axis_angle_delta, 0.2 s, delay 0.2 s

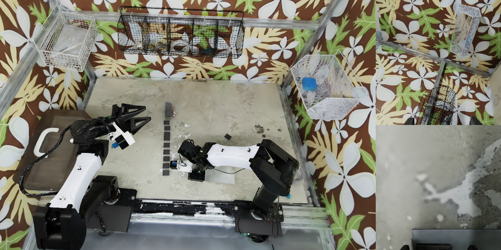R 129 -29 22, 1 16 -99, 100 -1 1, 45. L 201 153 368, 33 -93 18, -19 -25 -95, 43. Camera -169 -16 926, 52 3 -85, 9 -100 2

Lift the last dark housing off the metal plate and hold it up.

right position: -0.4 -0.7 -1.0; rotation: -0.99 0.17 0.00 2.6; gripper: 4.4
left position: 0.0 0.0 0.0; gripper: 4.3
